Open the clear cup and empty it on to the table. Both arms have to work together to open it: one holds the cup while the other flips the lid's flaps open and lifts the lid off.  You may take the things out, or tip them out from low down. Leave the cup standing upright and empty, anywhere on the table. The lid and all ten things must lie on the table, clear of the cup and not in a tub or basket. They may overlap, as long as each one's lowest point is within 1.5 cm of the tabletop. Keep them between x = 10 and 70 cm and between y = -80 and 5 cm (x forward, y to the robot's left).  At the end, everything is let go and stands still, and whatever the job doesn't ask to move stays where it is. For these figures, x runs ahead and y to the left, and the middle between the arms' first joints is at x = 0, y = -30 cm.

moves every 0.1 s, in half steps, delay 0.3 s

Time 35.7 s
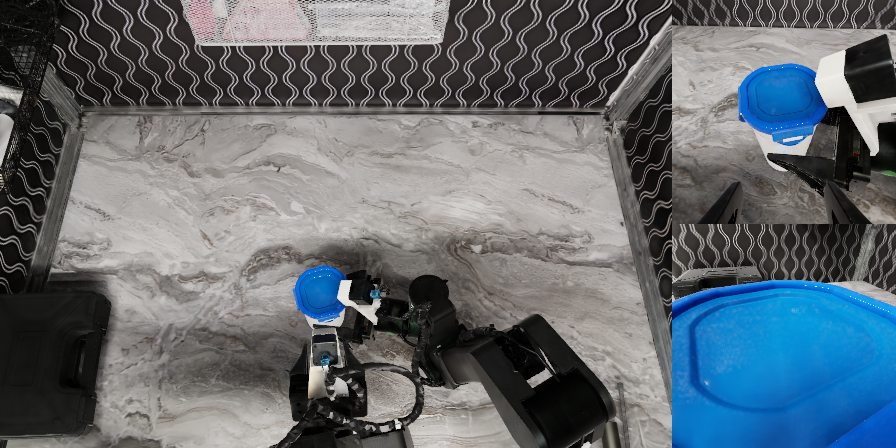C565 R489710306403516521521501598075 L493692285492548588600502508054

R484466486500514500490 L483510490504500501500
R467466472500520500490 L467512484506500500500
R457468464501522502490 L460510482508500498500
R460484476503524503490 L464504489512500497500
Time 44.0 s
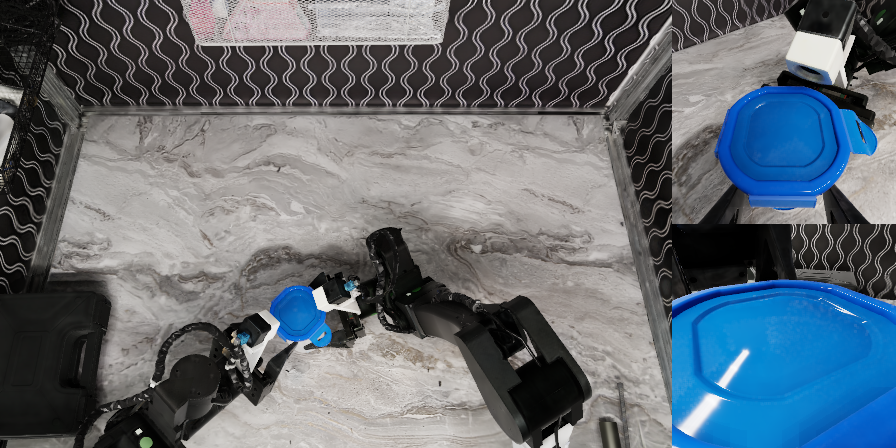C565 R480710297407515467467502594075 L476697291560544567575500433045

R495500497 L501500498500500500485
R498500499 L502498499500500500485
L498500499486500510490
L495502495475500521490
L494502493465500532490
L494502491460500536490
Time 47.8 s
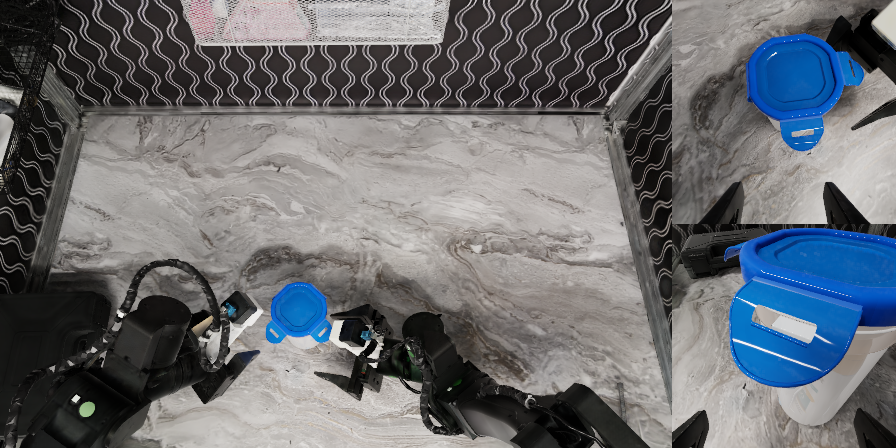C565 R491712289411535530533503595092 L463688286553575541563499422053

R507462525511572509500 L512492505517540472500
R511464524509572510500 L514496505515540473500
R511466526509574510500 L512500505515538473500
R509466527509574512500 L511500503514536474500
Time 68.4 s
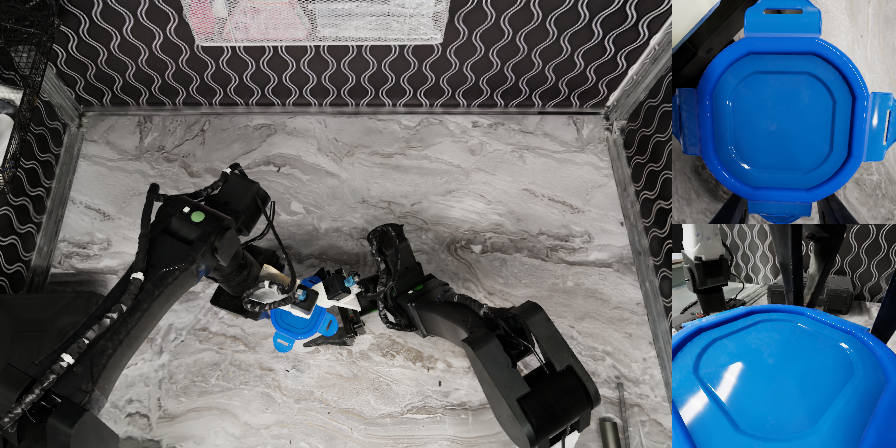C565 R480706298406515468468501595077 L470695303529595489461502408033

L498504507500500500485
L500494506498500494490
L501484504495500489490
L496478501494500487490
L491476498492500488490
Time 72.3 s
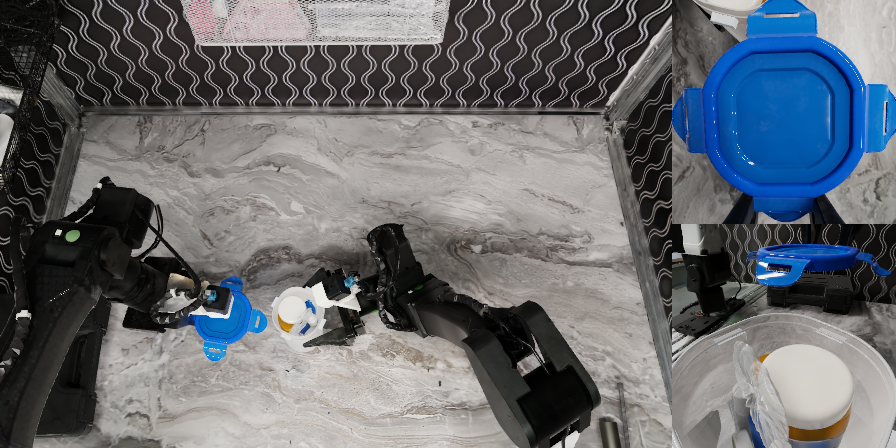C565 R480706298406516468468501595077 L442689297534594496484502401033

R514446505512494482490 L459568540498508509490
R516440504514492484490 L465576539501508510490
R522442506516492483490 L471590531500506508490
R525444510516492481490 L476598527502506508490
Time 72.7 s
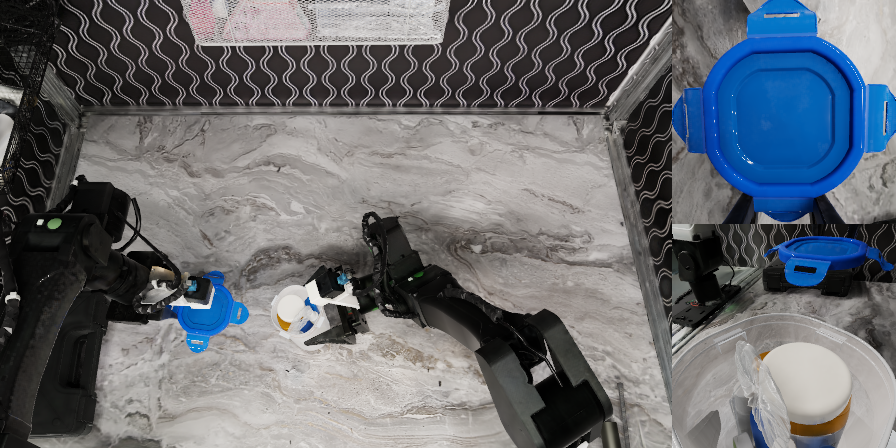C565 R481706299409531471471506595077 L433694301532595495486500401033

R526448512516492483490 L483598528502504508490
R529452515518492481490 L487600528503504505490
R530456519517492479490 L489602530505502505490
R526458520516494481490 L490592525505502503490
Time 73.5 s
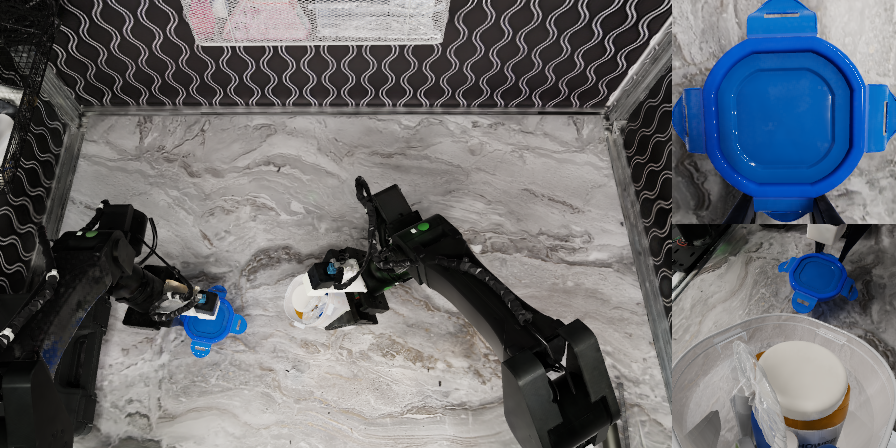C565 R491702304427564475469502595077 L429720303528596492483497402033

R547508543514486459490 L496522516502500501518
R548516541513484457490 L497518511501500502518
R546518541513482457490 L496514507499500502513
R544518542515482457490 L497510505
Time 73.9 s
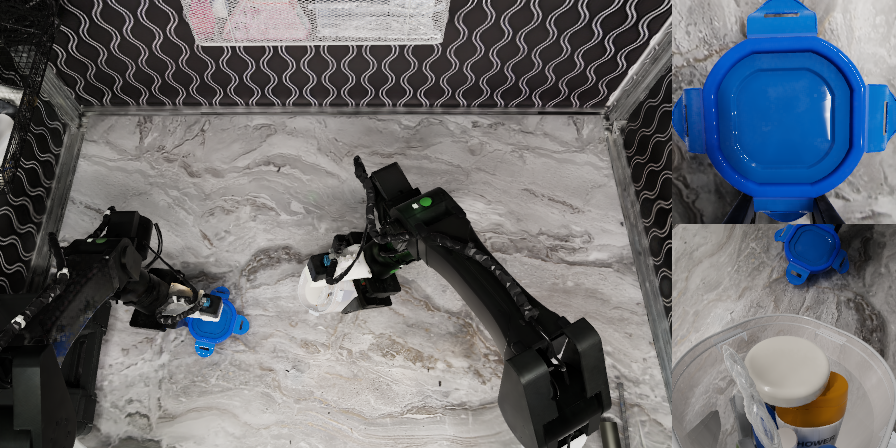C565 R498701311445581481466499594077 L429725305528596495482500402036

R541518538518480458490 L499488504498500501500
R537520536520480457490 L502468506499500498500
R534522534520480457490 L506454507498496492500
R525524533521478457490 L510446508500494485500
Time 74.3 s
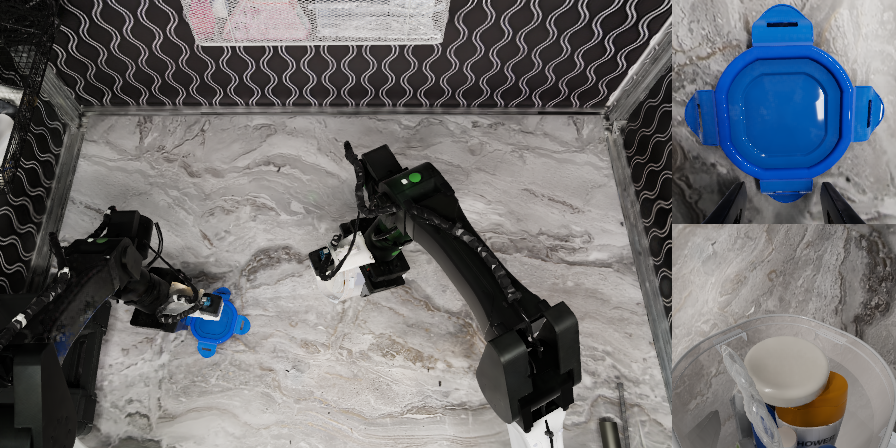C565 R505705320468594486459500591077 L429725305528596495482500402049

R516522529524478458490 L518446504499494480500
R514520527526480458490 L525444501500492475500
R509510527528482457490 L532444504499494473500
R505502528530484457490 L536442505498492471500
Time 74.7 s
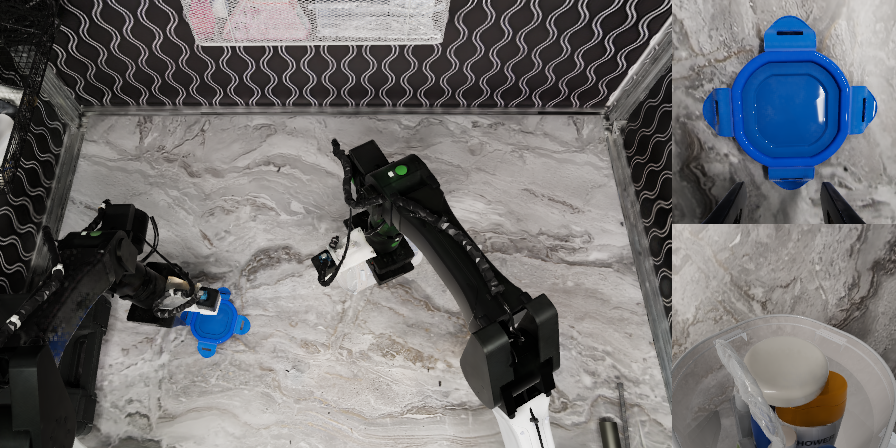C565 R511710325492600495451501587077 L429720306531595494484499401049

R496496524532488458490 L541444507498492471500
R492490517536492455490 L543444507498490471500
R497488511535496460490 L548446508498490471500
R505490511533502462490 L552446509498490471500
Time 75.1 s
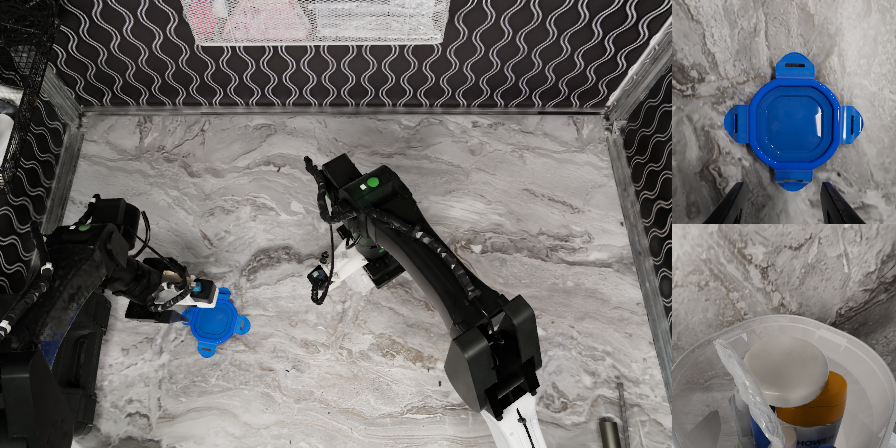C565 R512712326514599507443502582077 L433714306541591495487500401049

R526492512527506468490 L559448511500490471500
R541494514522508473490 L563450512500490471500
R552492515521510478490 L570450512500492471500
R554482516522508482490 L571450516502490470500
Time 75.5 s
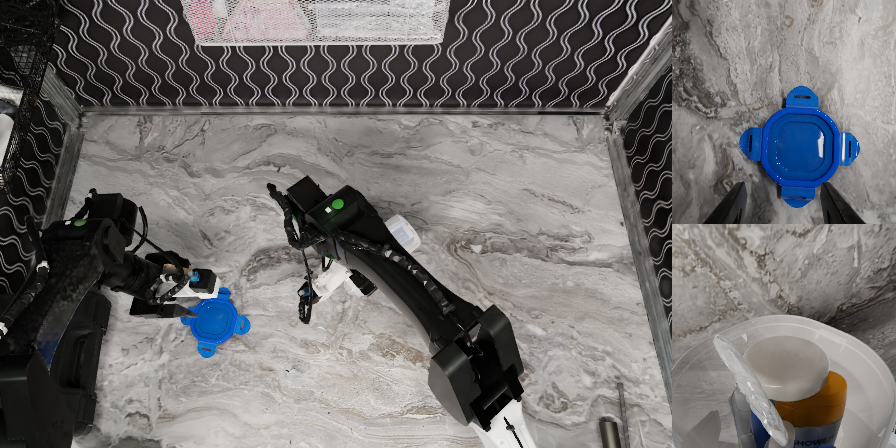C565 R511711325532593521440502580077 L438710307552586496492500400049

R561468519524510487490 L572452522502490470500
R566456523525510491490 L573454524505490472500
R569452527525510493490 L575456525505490472500
R571458526525508493490 L575458525505490472500
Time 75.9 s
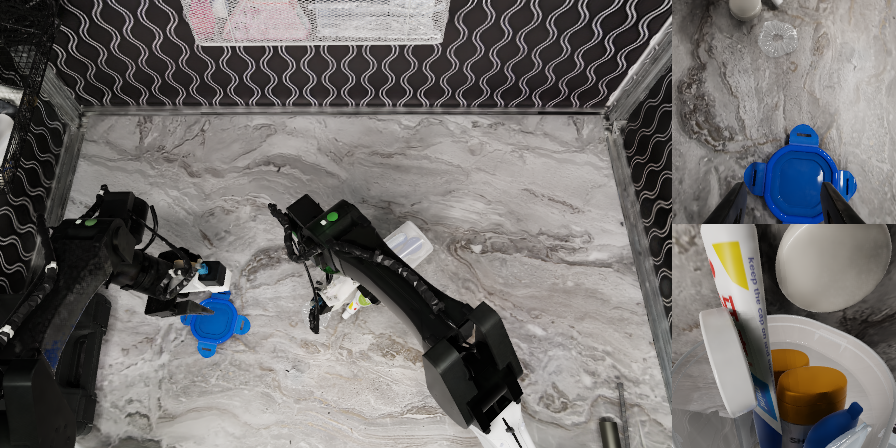C565 R519715324544587522443509582077 L446706308561579496495498400049

R570466522523508492490 L575462523505490472500
R570472520519506493490 L574466521503490474500
R568472523518506491490 L576470519501492475500
R568472523516506491490 L576470521501492475500
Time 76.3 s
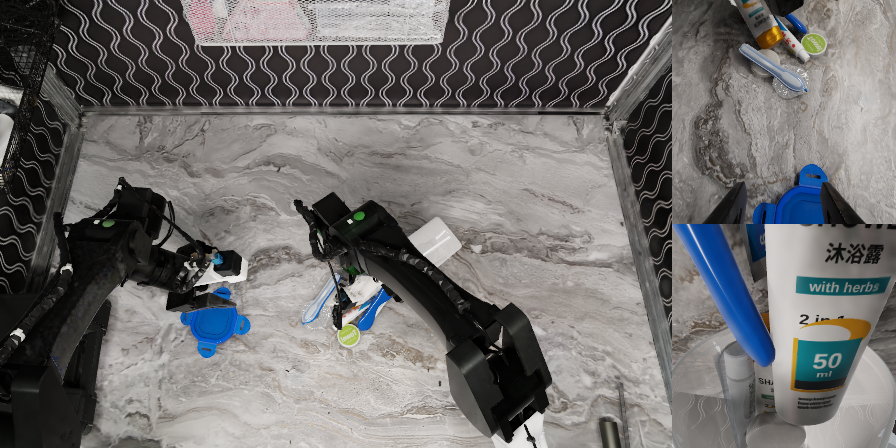C565 R531712325550583525448505585077 L456703310569573499499499400049

R570474522516506490490 L574472521503492474500
R574478519514504490490 L574474521503492474500
R577480518514504490490 L572474520504492476500
R577478518514504490490 L572472522504492476500
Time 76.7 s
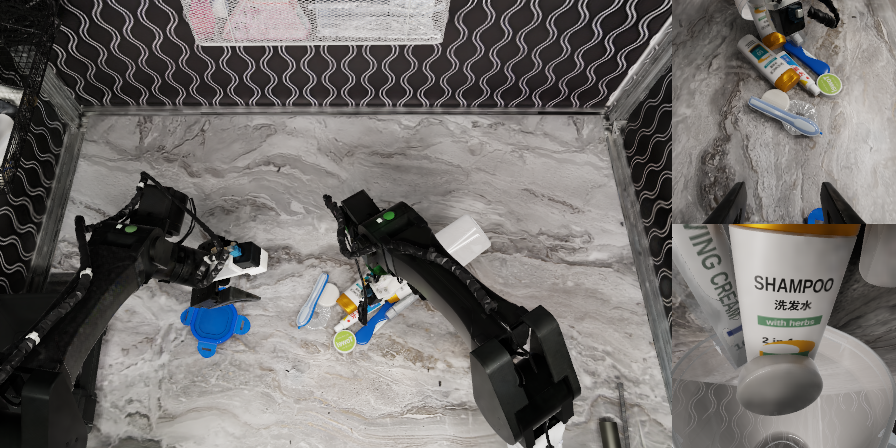C565 R543710327556579527453504588077 L466701312575567501502499400049

R572476522516504490490 L568472521504494476500
R562476521514504490490 L560474521504494478500
R549480520512502492490 L551476519505496482500
R540484518509502495490 L537480515505498486500
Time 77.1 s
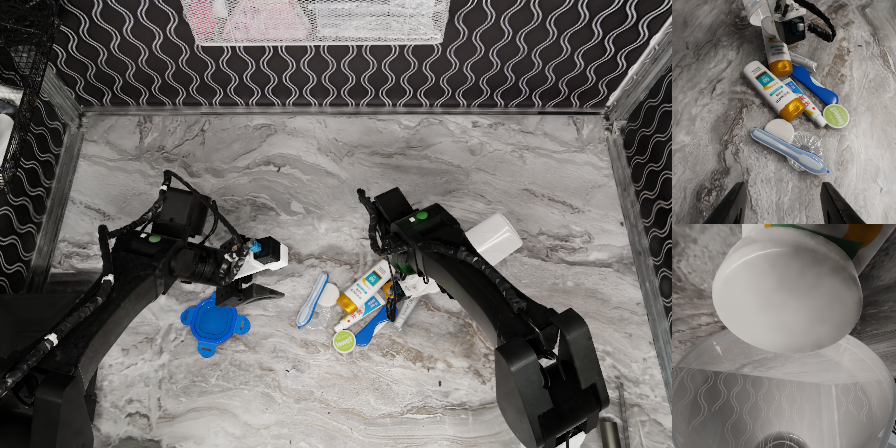C565 R556709327561574527457504590077 L476701313579561503506497400049

R533486514508500498490 L526482512503500489500
R528486513508500498490 L517486508504500491500
R524486512506500500490 L514488507502502491500
R520486513506500500490 L514490505502502493500
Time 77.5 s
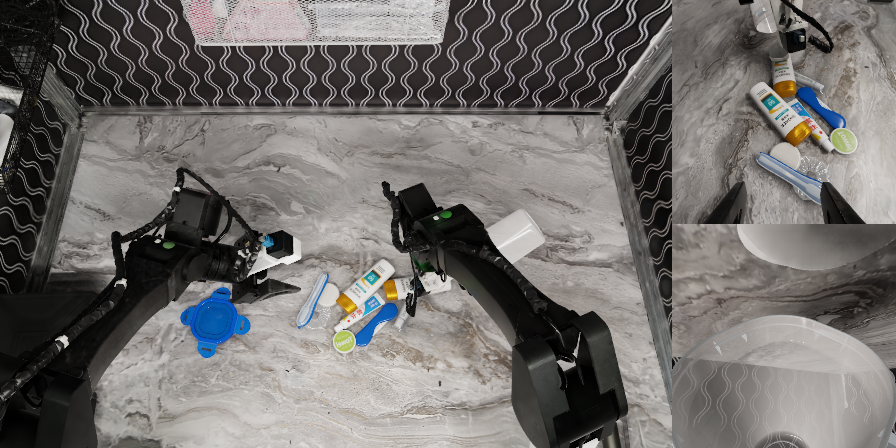C565 R564709329564572527459503591077 L480699315582557505508498400049

R520486513506500500490 L513490503502502493500
R521488509 L511492503502502493500
R519488509 L509496502
R513488509 L504498501
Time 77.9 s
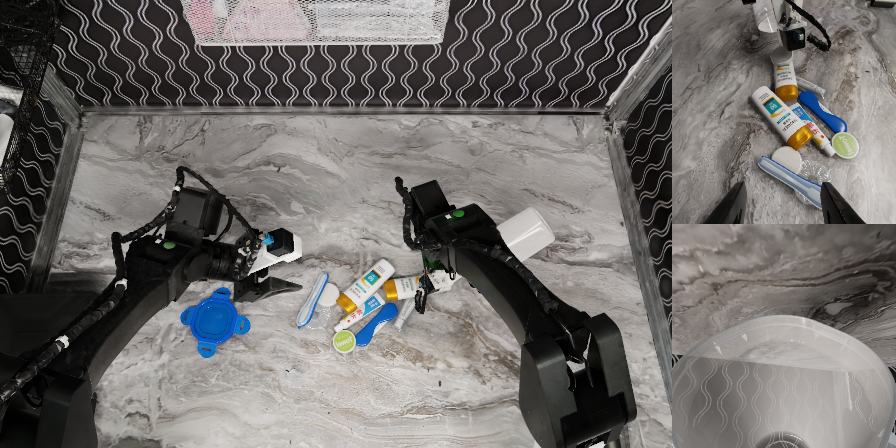C565 R567708329565571527459502591077 L481699315583556506508498400049

R507488511506500500490
R502488508 L499504498
R502488508 L499506498
R502488508 L499506498
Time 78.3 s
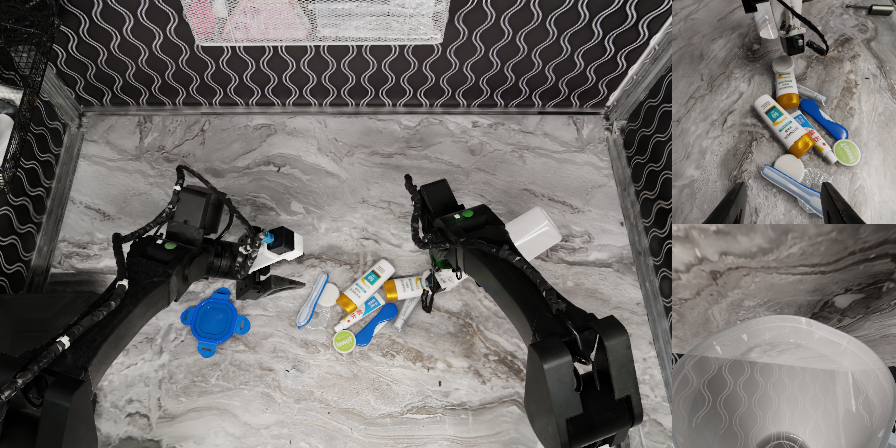C565 R569708330565571527459502591077 L482697316584554506507499400049

R502488508 L499506498
R502488508 L499506498
R502490506 L500504500
R501494504
R501498504
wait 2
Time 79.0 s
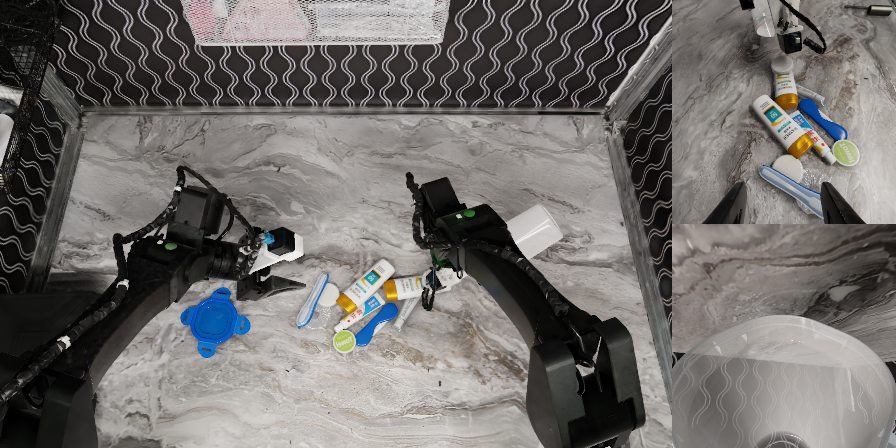C565 R569707330565571529459500591077 L482698316584554505507499400049

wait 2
R504502501498506507490
R508502500495510514490
R513504501493514519490
R510508497488516524490
R509520494484520533490
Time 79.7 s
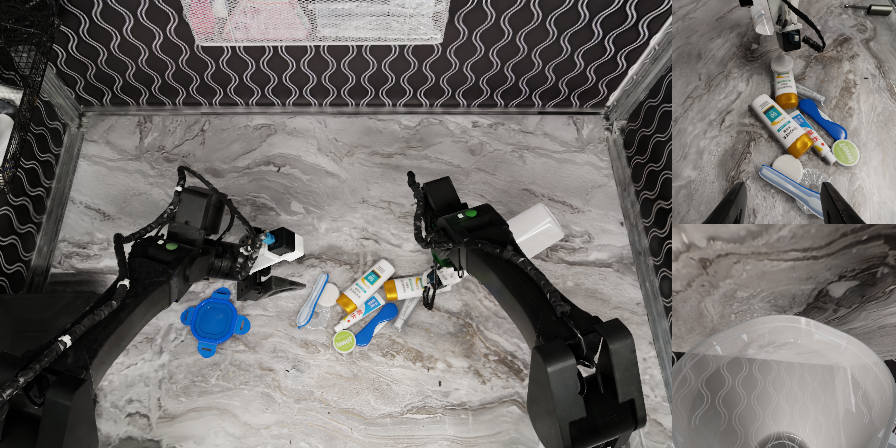C565 R570706331565571528461500592077 L482698316584554505507498400049

R510532491480524543490
R513546488476528548490
R512550484475530552490
R508550483477530554490
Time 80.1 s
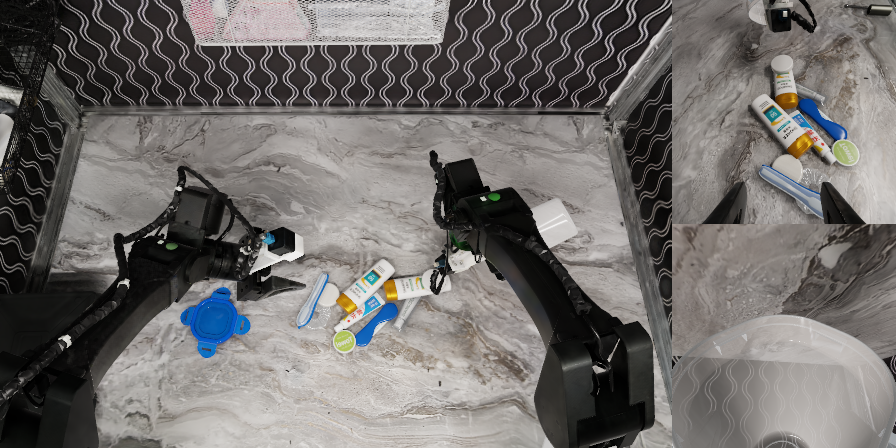C565 R575703333558578522470495595077 L482698316584554505507498400049

R503546481480530557490
R499540482483528559490
R498538484485528560490
R496534485487528559490
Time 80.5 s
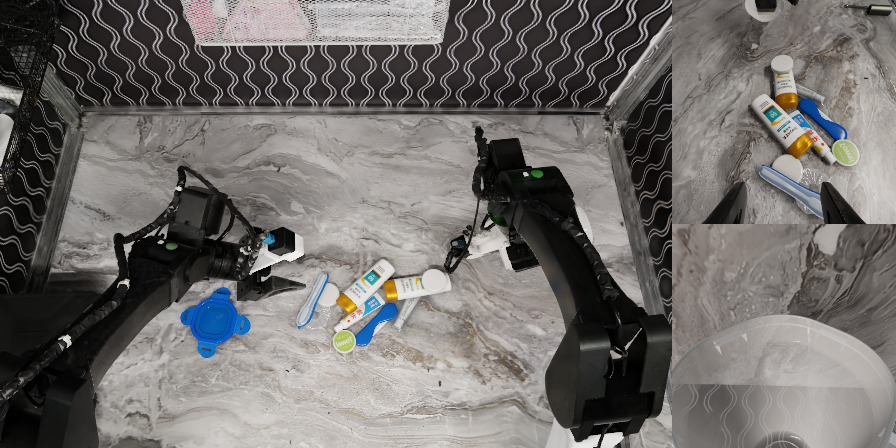C565 R581706333542590510486495599077 L482698316584554505507498400049

R492530486488530561490
R491522488492530562490
R487514489494530564490
R485506490496528563490
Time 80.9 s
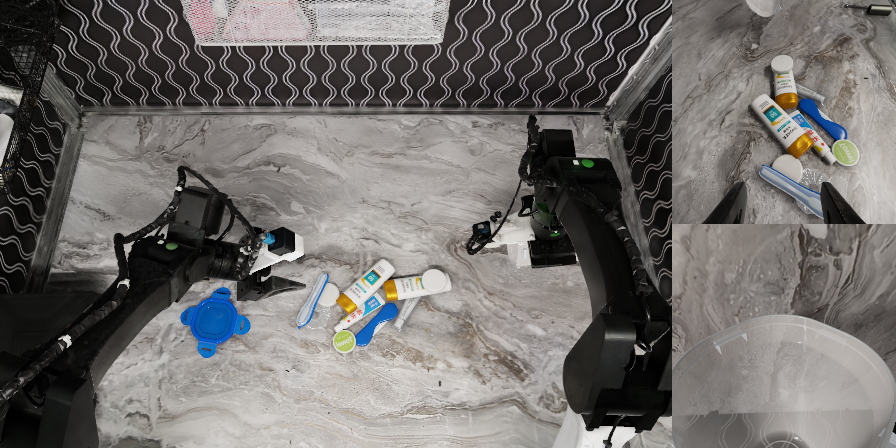C565 R587707332521598504502495600077 L482698316584554505507498400049

R481500491499528565490
R478496494501528566490
R476494494503530565490
R472488497507530564490
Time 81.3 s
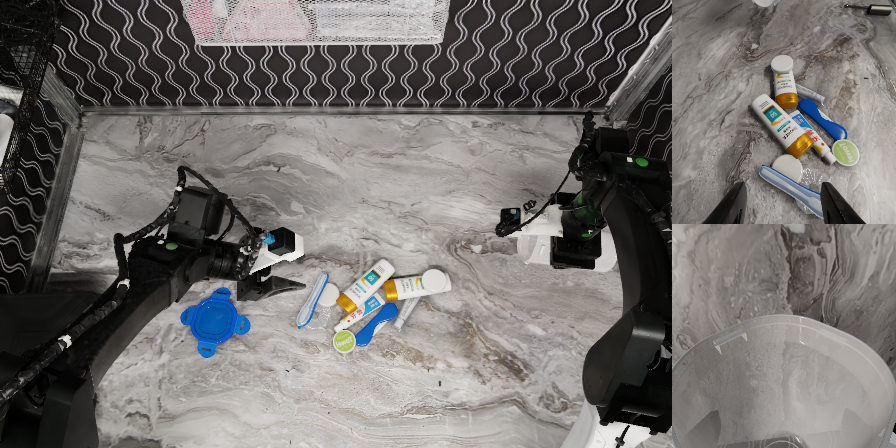C565 R592706331498600506518495598077 L482698316584554505507498400049

R471484502511530565490
R468480503513530565490
R466478503518530566490
R465470507523532562490
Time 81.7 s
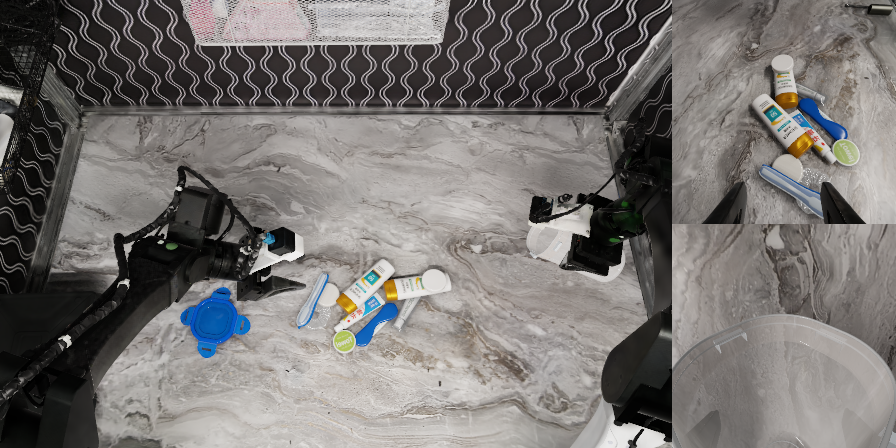C565 R595704330477596512533496594077 L482698316584554505507498400049

R464462514529532561490
R466460520533532560490
R467460523537532558490
R467464525538530558490
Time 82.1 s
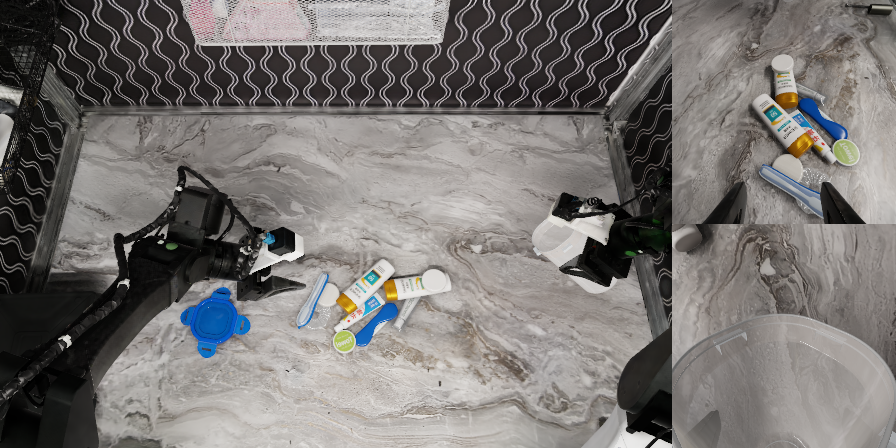C565 R595704328458588523548500588077 L482698316584554505507498400049

R469464529540530557490
R470464533544530554490
R470466535548530553490
R473470536548528549490
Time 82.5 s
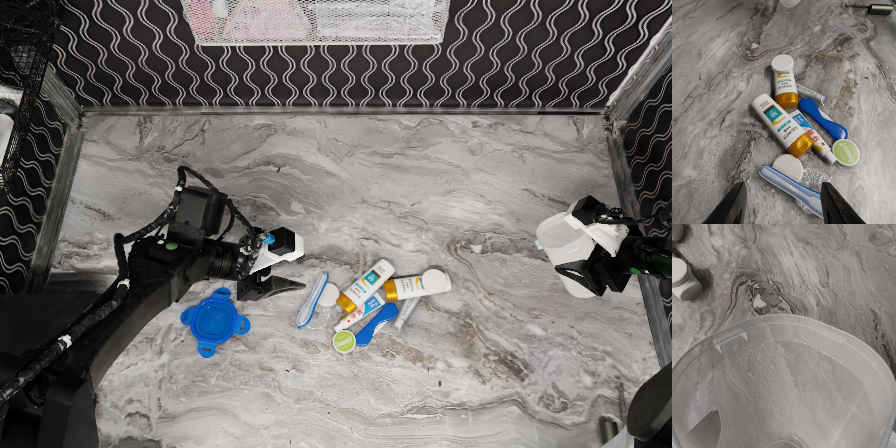C565 R593703327447574542562500578077 L482698316584554505507498400049

R475470538550526547490
R480472541548522541490
R481470538549518536490
R482476534546516531490
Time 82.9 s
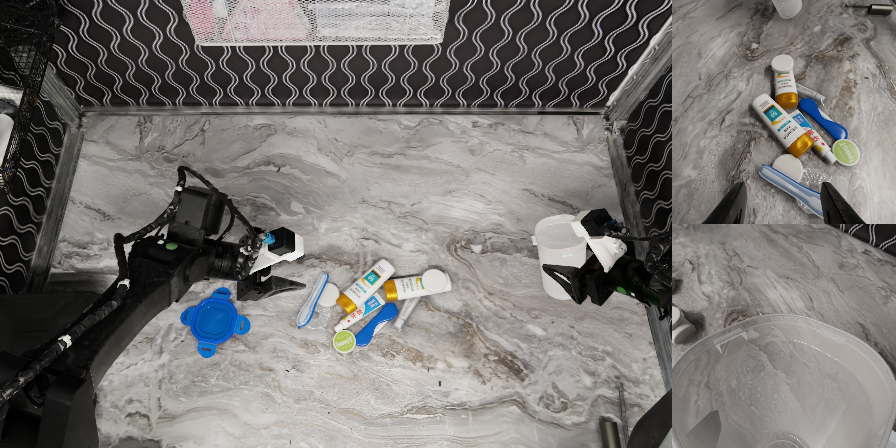C565 R590705328445559559574502567077 L482698316584554505507498400049

R481482528541512528490
R483482521530506521490
R482488519526502520490
R480492518526500518490
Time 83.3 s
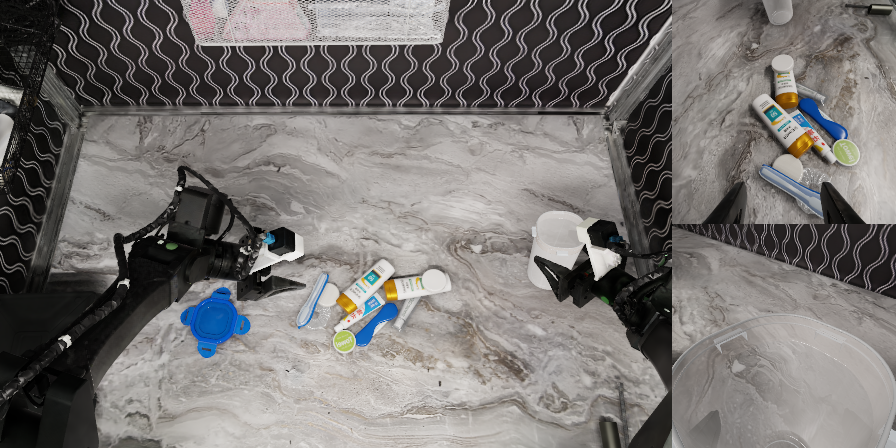C565 R589705331449537578584500555077 L482698316584554505507498400049

R476500513526500518490
R475502509523496515490
R477502506518494512490
R478502504513492509490
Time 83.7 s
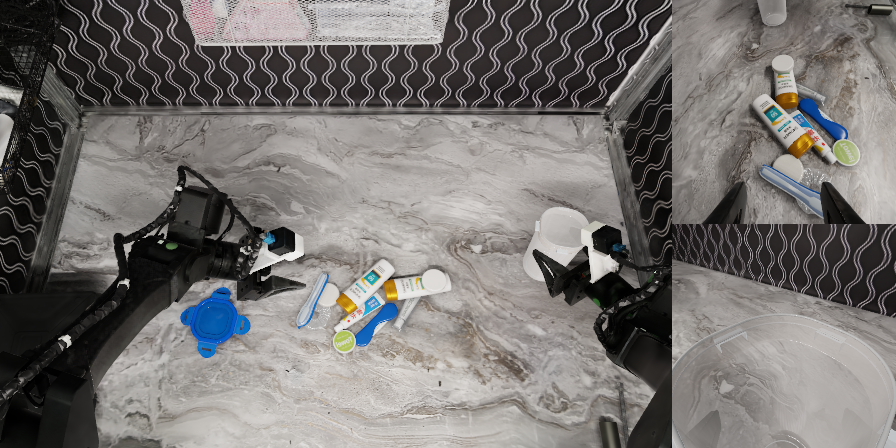C565 R589705333452525584587501550077 L482698316584554505507498400049

R479502499508492508490
R478502496506492507490
R478502496503490505490
R478504496502490506490
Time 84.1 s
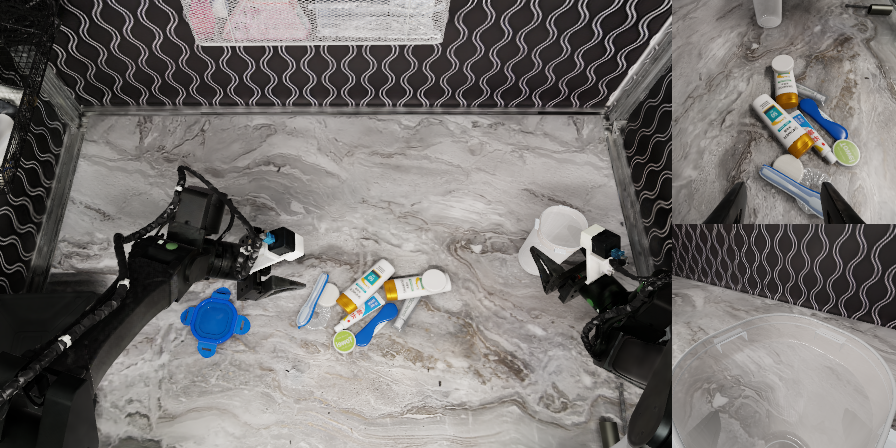C565 R589706335453519586588500548077 L482698316584554505507498400049

R478506496502490506490
R480506495501490504490
R484504494501492504490
R490502494501494502490
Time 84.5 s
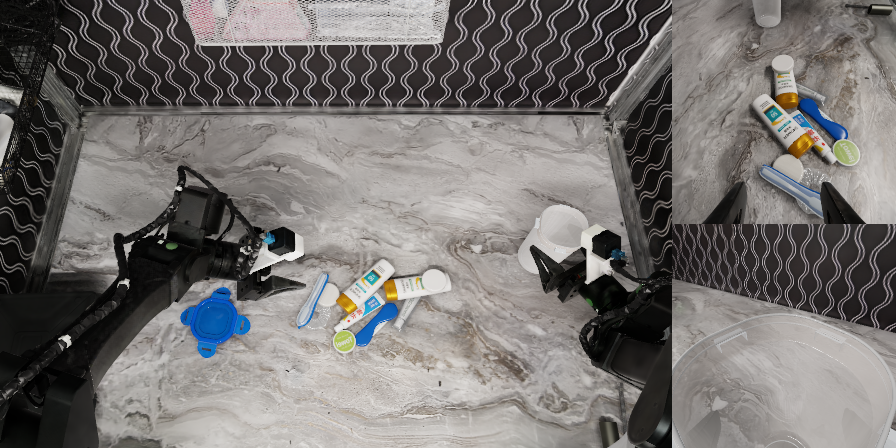C565 R588705335452517586587500549077 L482698316584554505507498400049

R493502496
R497502497
hold
hold
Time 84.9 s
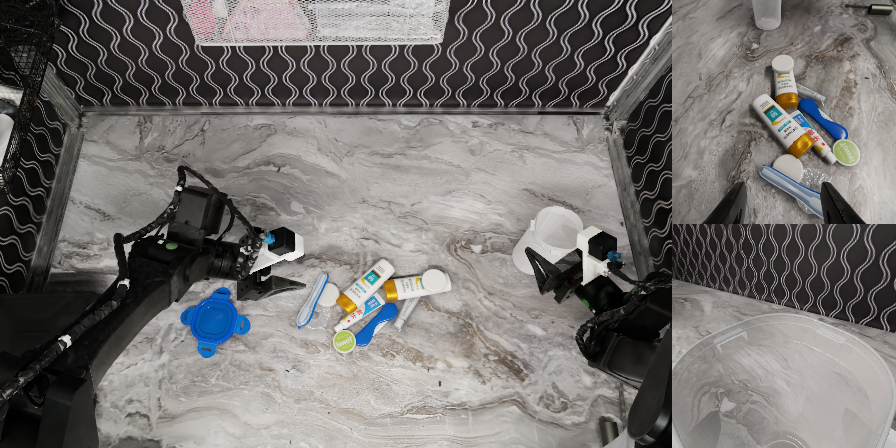C565 R586706334449515585586501551077 L482698316584554505507498400049

R500502500500500500517
R502502499500500500517
R502502499500500500515
hold
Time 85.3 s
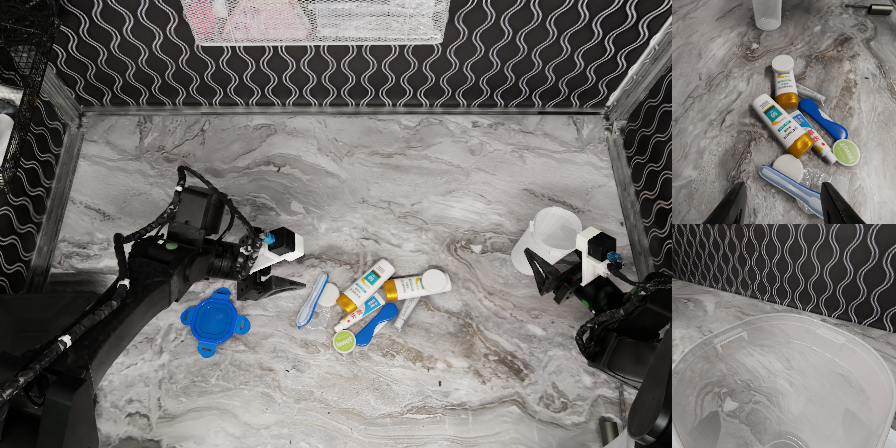C565 R586706334448515584585501552077 L482698316584554505507498400049

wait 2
R512496484
R522490467
R532480448
R540468440
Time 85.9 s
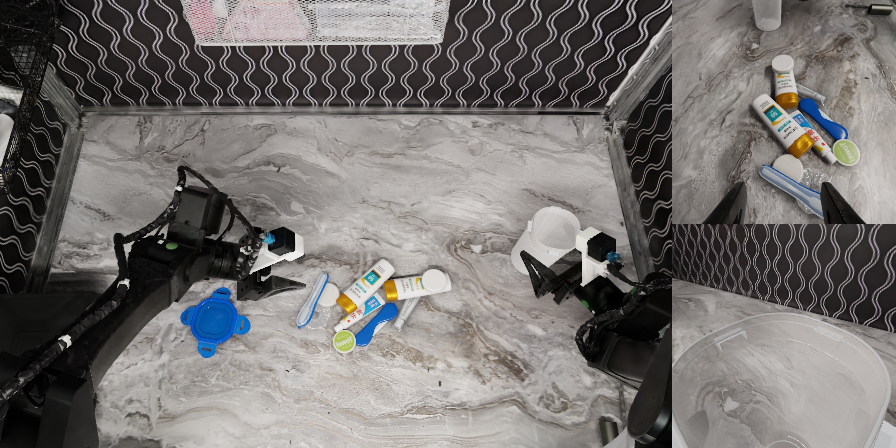C565 R585706334448515584585501553092 L482698316584554505507498400049

R532462448
R520468453
R512478460
R508482462
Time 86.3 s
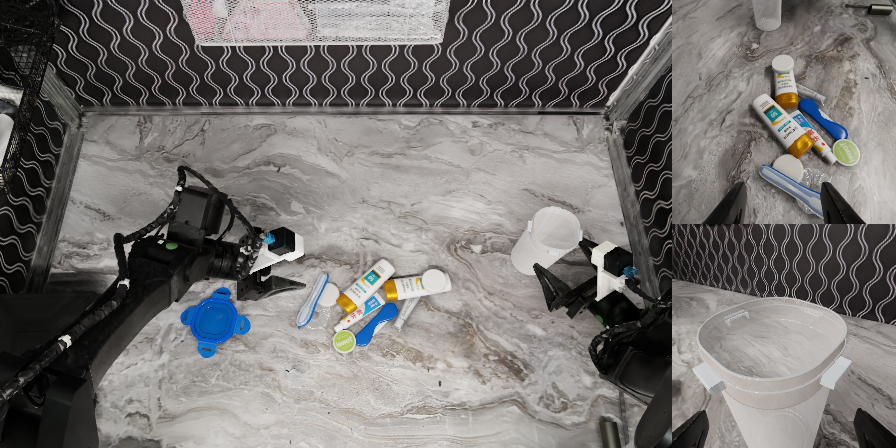C565 R591704327450515585586502551092 L482698316584554505507498400049

R508482467
R505484472
R504486476
R504486478
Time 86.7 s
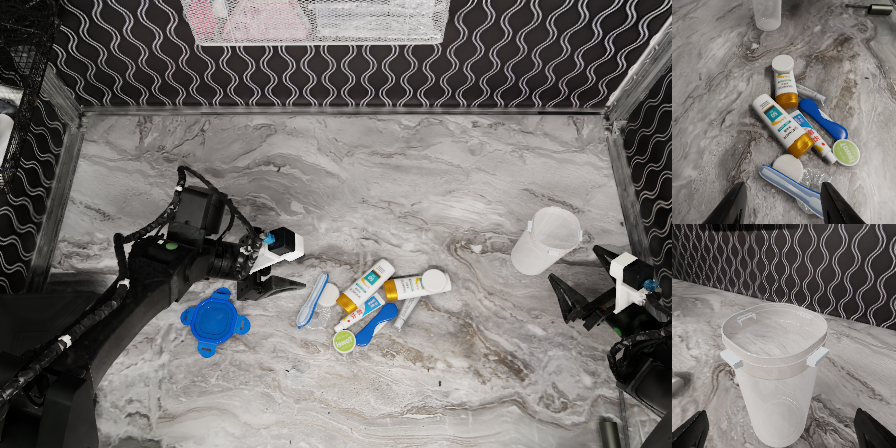C565 R595701321449515585586501551092 L482698316584554505507498400049

R506484478
R506482478
R505482482
R501486489
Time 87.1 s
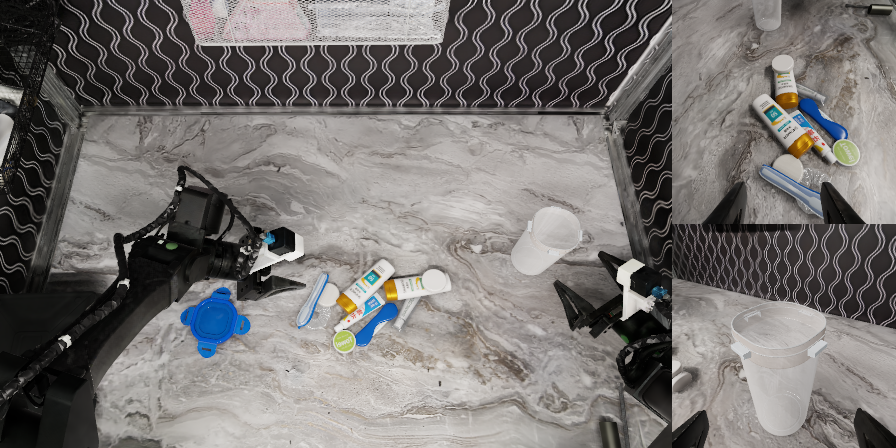C565 R596700318448515584585502552092 L482698316584554505507498400049

R500486494
R501486496
R501486496
R501484498
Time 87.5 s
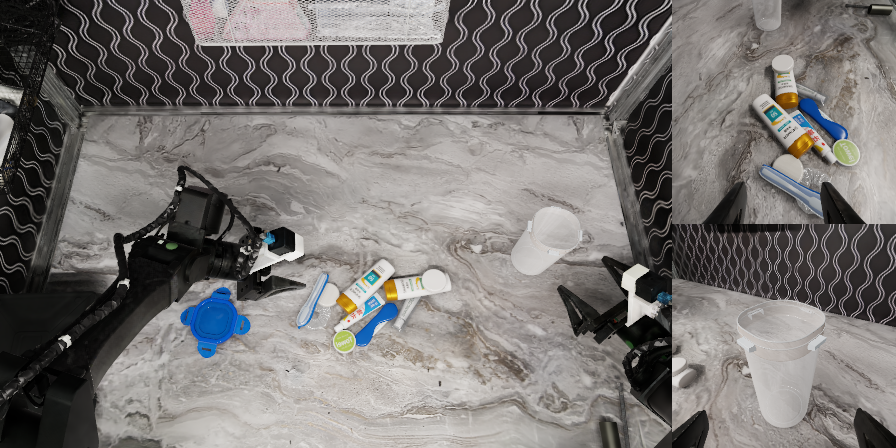C565 R596700317448515584585502552092 L482698316584554505507498400049

R501486498
R502490499
R502494501
R502496501
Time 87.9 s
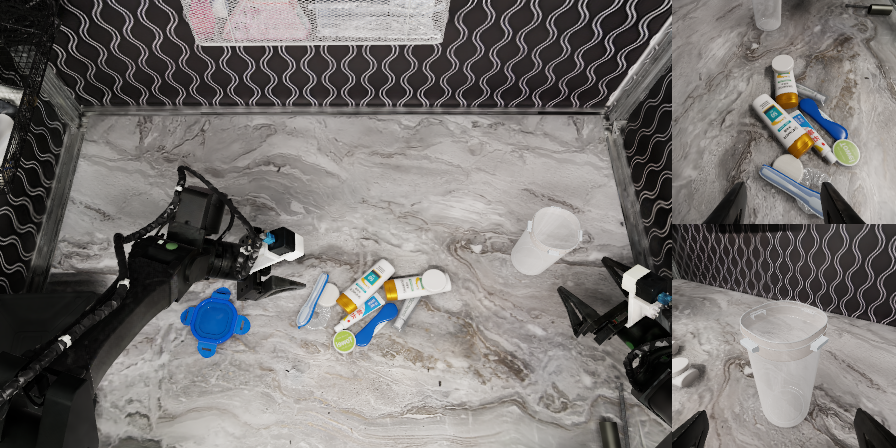C565 R596699316448515584585502552092 L482698316584554505507498400049

R503496503
R503496503
R503496503
hold
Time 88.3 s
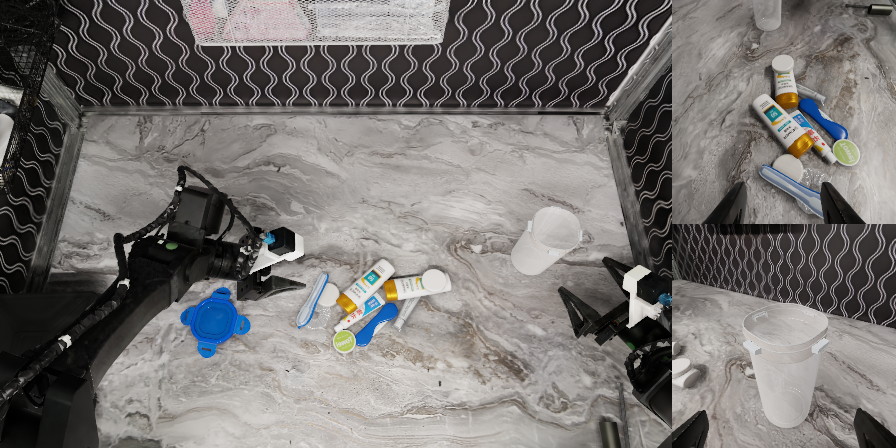C565 R596699316448515584585502553092 L482698316584554505507498400049

hold
hold
hold
L530502502499498504500
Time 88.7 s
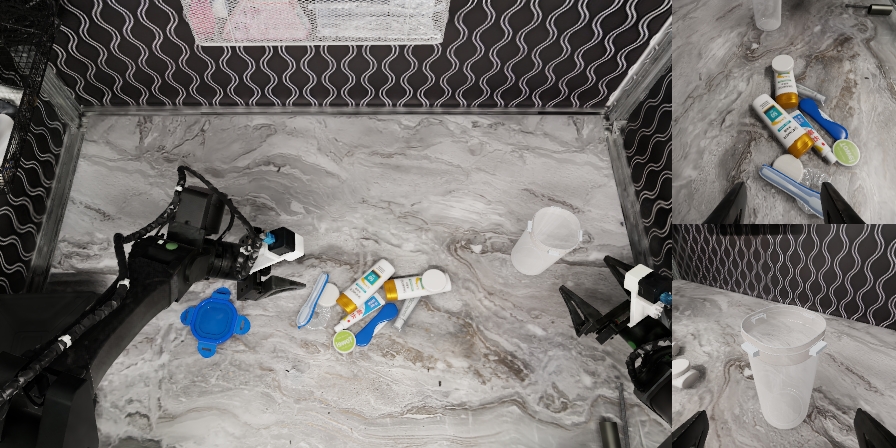C565 R596698316448515584585502553092 L482698316584554505507498400049

L559502505500498508500
L579502510501496510500
L583504515501494512507
L579508522500488515507
L575508525500488515500
L577510525500486515500
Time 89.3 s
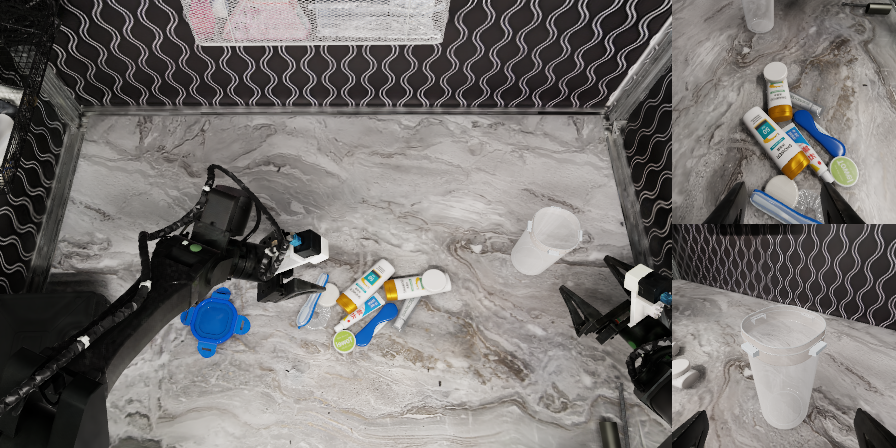C565 R596698316448515584585501553092 L494698314582558503505498400052

L577514525500486515500
L575516523500486515500
L574520521498486517508
L574524519499486519508
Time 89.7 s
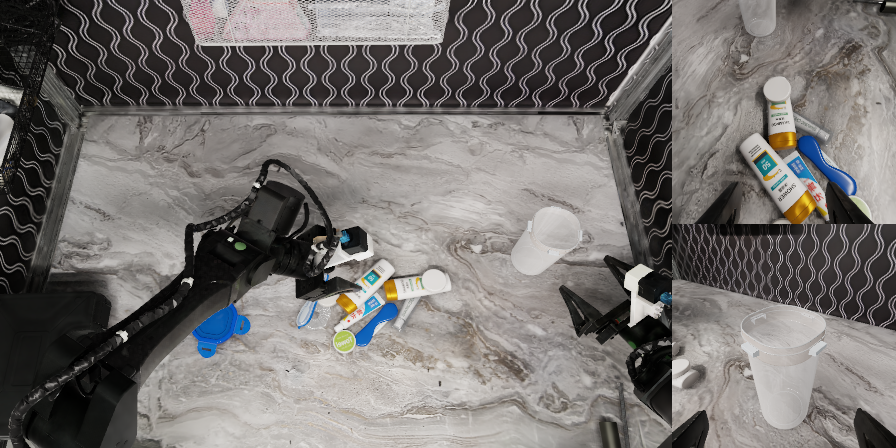C565 R596698316448515584585501553092 L508699316578563504507498400056

L569526519497486519500
L568534515498486521500
L566540515496486524500
L554540514496486524500
